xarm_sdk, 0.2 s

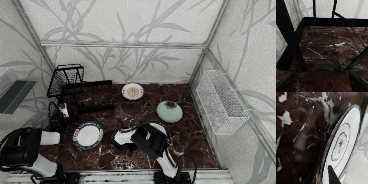R 215 -140 19, 40 -63 -67, 35 -56 75, 20. L 386 348 90, 92 15 -37, 18 -98 4, 95. Camera -136 -85 902, 66 -3 -75, -2 -100 3
right.set_servo_cartesian([214.8, -140.2, 18.8, 131.7, 0.0, 32.0])
right.set_gripper_position(182)
left.set_servo_cartesian([385.5, 347.8, 90.0, 173.9, -68.1, 15.8])
left.set_gripper_position(850)

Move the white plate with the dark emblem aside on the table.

right.set_servo_cartesian([214.9, -140.0, 19.2, 131.8, -0.1, 32.0])
right.set_gripper_position(154)
